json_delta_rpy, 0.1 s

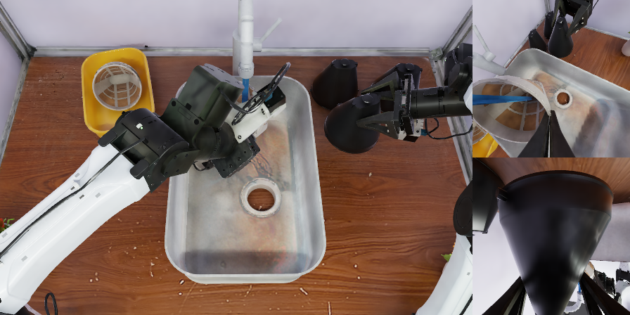R 456 -259 183, 21 85 -48, -97 24 0, 72. L 332 -15 273, 43 -50 -75, -84 -53 -13, 3. Camera 5 9 853, 45 -1 -89, 0 -100 1

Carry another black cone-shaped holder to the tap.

{"right": {"grip": 0.33}, "left": {"grip": 0.00}}
